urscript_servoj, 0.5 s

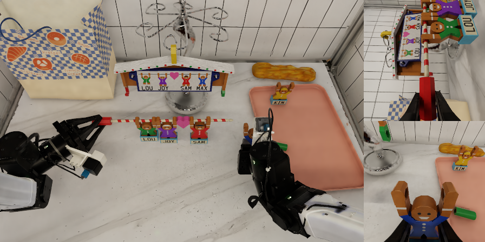R joints 31 79 26 22 29 13, 344 -189 103, 89 -2 -46, 0 -100 4, 37. L joints 7 102 25 77 54 87, 374 207 154, 67 -74 0, -4 -4 -100, 20. Camera 4 5 714, 56 -1 -83, -1 -100 1
servoj([0.5467, 1.3812, 0.4518, 0.3839, 0.5033, 0.2353]) # right
rq_move(153) # right
servoj([0.1148, 1.7876, 0.4354, 1.3441, 0.9442, 1.5175]) # left
rq_move(201) # left

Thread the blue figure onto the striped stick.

servoj([0.5936, 1.4146, 0.4781, 0.4809, 0.5588, 0.2288]) # right
rq_move(255) # right
rq_move(255) # left
